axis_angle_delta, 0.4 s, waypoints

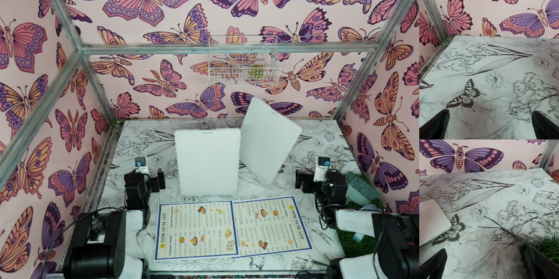R 369 -306 91, 91 -2 -42, -4 -100 -5, 90. L 375 326 99, 92 7 -37, 7 -100 -1, 90. Camera -117 85 888, 64 0 -77, -1 -100 0

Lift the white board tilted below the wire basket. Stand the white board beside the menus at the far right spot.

right position: -2.2 3.6 3.5; rotation: 0.43 -0.41 0.80 18.9
left position: -0.7 -3.8 3.3; rotation: -0.38 -0.11 -0.92 31.4
